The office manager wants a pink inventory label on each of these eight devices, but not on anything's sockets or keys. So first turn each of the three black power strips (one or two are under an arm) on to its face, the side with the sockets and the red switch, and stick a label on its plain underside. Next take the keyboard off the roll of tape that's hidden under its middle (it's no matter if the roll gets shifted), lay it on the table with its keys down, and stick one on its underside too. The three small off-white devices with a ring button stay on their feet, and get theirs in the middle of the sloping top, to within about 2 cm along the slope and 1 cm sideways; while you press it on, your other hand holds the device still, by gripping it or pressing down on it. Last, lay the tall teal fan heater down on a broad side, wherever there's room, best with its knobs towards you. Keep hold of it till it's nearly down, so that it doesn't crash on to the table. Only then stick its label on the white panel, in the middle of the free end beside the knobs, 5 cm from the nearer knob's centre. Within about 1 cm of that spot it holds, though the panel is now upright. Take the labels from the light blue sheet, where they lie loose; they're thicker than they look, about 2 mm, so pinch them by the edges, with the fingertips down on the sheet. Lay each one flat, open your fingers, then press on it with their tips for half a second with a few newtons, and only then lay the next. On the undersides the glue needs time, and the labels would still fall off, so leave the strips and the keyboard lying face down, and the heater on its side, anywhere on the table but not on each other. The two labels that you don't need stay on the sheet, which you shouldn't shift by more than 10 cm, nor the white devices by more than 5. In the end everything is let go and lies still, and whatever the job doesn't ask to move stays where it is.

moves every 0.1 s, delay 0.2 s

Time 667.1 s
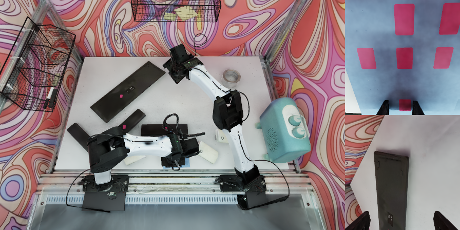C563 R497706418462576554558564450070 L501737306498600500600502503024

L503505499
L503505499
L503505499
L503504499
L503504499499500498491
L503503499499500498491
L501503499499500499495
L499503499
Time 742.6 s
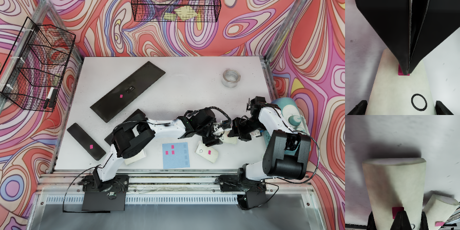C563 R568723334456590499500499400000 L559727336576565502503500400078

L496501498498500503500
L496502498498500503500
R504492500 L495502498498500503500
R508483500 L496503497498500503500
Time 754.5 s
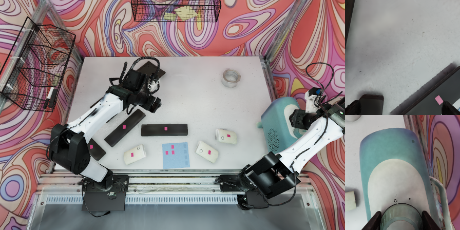C563 R623677334509584553598502480044 L479700371536584541580494440086

hold
hold
R493494507501502502490
R485486513502504504490
R472473524504507507490
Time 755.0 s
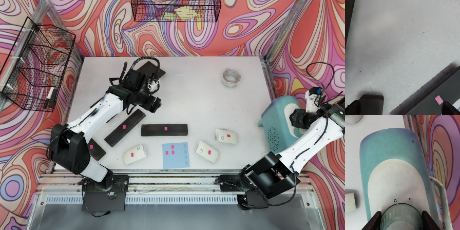C563 R623677334510584554598502480044 L479700371536584541580494440086

R464465529505510509490
R460462530505514512490
R461464528504517514490
R464468528502520515490
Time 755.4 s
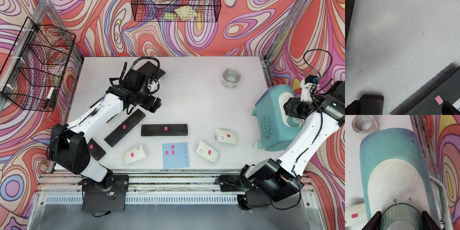C563 R613668344506580560598508480044 L479700371536584541580494440086

R467472531502521515490
R473482531502522513490
R478489530503523511490
R484493529503524509490
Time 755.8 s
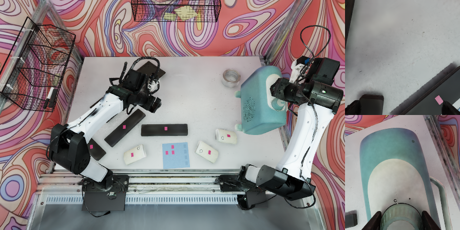C563 R597655354500576565594523474044 L479700371536584541580494440086

R487494534506524507490
R487493539509525506490
R487492541511525505490
R485492544513525505490
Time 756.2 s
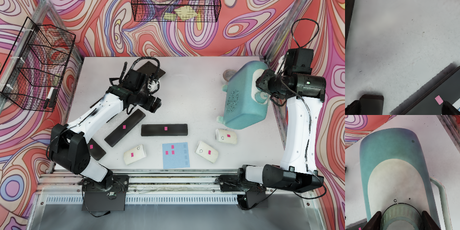C563 R585655360499578562586532461044 L479700371536584541580494440086

R484494546513525506490
R486494546514525505490
R485494546514525506490
R484492546515526506490
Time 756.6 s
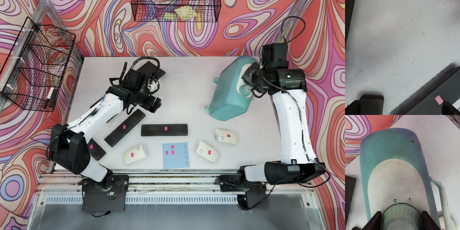C563 R575657369502577564578539451044 L479700371536584541580494440086

R484490545516525506490
R483486546518526506490
R482481547520526507490
R483476546521526507490
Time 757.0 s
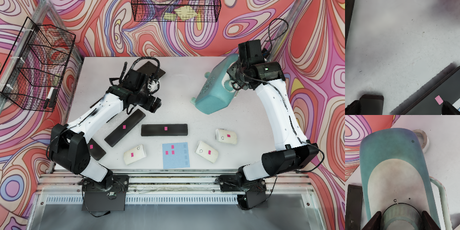C563 R565663378505577563568543441044 L479700371536584541580494440086

R483475547521526507490
R482476547521527507490
R484477544521526507490
R483479543521526507490
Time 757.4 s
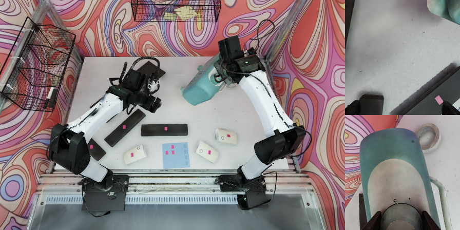C563 R554665387509576565556550434044 L479700371536584541580494440086

R483479543520526507490
R484477542520526506490
R484479540520527506490
R486482537519527506490
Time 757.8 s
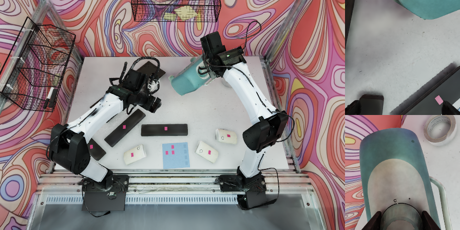C563 R543668397512574567543557430044 L479700371536584541580494440086

R492483530518526504490
R497490526517524502490
R502495523516523501490
R508497516514519498490
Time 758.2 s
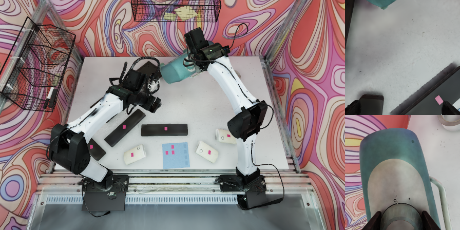C563 R532671407514571569528564428044 L479700371536584541580494440086

R511496513513515497490
R512496510511512496490
R512497509511510495490
R510494509511509496490
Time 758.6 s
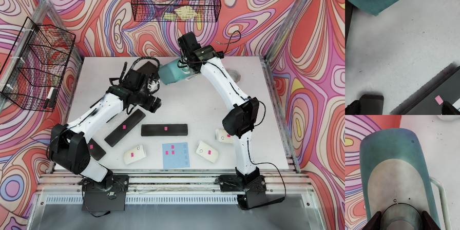C563 R530679408517574565522562424044 L479700371536584541580494440086

R509487510513509497490
R509487509512508497490
R510490507510508497490
R511493505509507496490
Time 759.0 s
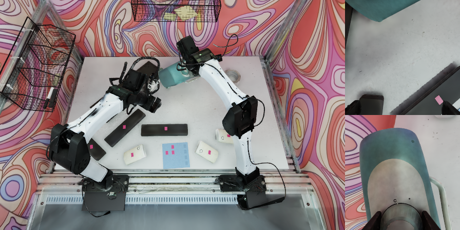C563 R529683409517575564523560424044 L479700371536584541580494440086

R511495503507507496490
R511497501506507496490
R511500500505506495490
R511502500504506495490
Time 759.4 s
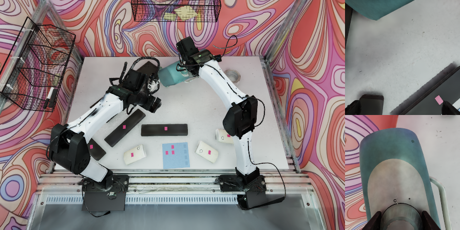C563 R529684410517573566523562425044 L479700371536584541580494440086

R511503500503506495490
R511502500503506495490
R511502500503506495490
R511502500503506495490
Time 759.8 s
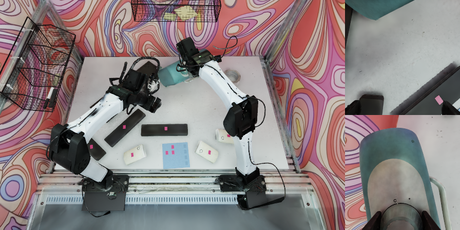C563 R529684410516573566522563425044 L479700371536584541580494440086

R511502500503506495490
R511502500503506495490
R511502499503506495490
R511501499502505495490
R511500499501505495490
R511499500501504495490
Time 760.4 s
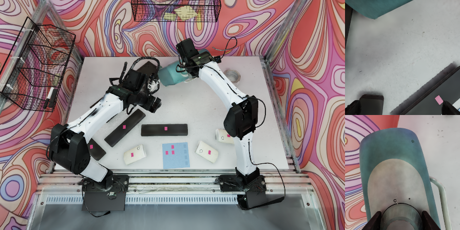C563 R528685410517572568522564426044 L479700371536584541580494440086

R511499500500504495490
R510499500500503495490
R509499500500503495490
R505499500500502496490
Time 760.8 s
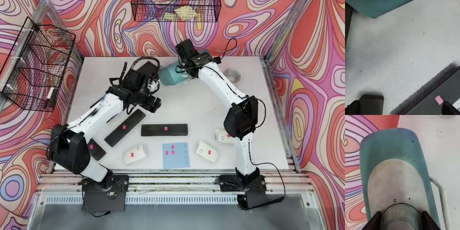C563 R529685410519571568521564426044 L479700371536584541580494440086

R506502498502501498490
R507505496503500499490
R510511491506500501490
R511515487508500503490
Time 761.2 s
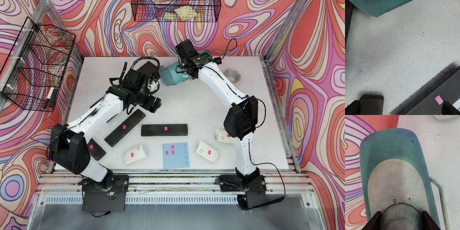C563 R530685409520571568520565426044 L479700371536584541580494440086

R513520485510500504490
R513523484511499505490
R514526484512499506490
R514529483513499507490
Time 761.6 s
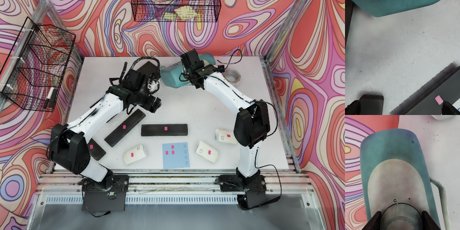C563 R533688404517564575516573433044 L479700371536584541580494440086

R513531484513499507490
R513532485513499507490
R512534487513499507490
R510534487513498507490
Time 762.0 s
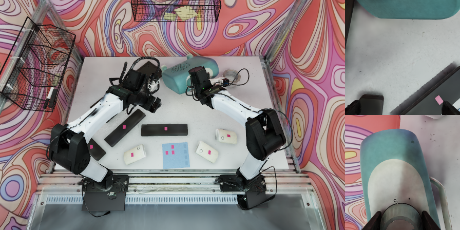C563 R538695397513553584508584446044 L479700371536584541580494440086

R509535488512497507490
R508534488511497507490
R506533489510496507490
R505533491510496507490
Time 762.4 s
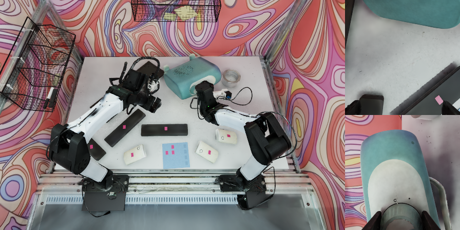C563 R542703392511540591500592460044 L479700371536584541580494440086

R502527495507496505490
R501525496506496504490
R500523496504495503490
R500523495504495503490
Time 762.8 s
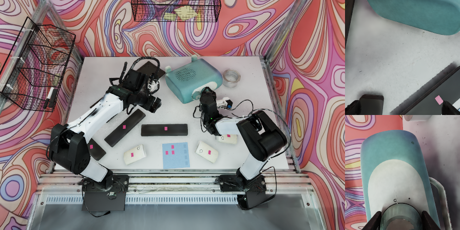C563 R544709389509529595494596471044 L479700371536584541580494440086

R500521495503495503490
R499520496503495503490
R499519496502495502490
R499519495502495502490
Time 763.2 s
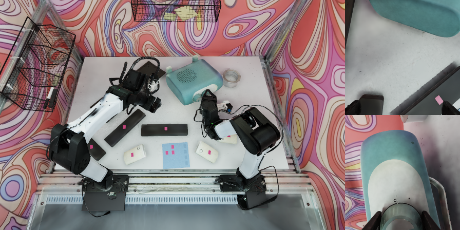C563 R545713388509524597490597477044 L479700371536584541580494440086

R499519495502494502490
R498518495501494502490
R498515496500494501490
R497512497499494500490
